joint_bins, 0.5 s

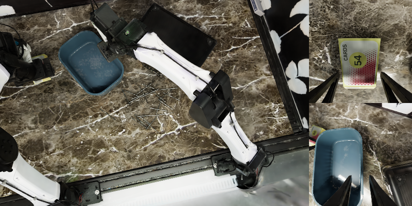R joints 37 142 136 -53 -3 12, 472 73 101, 37 36 -86, 48 -87 -15, 40. L joints 8 125 93 -44 0 1, 464 363 18, 23 3 -97, 12 -99 0, 91. Camera 126 -9 747, 19 -5 -98, -20 -98 1

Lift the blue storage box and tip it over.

129 129 125 132 129 128 111 128 105 126 128 129 128 255
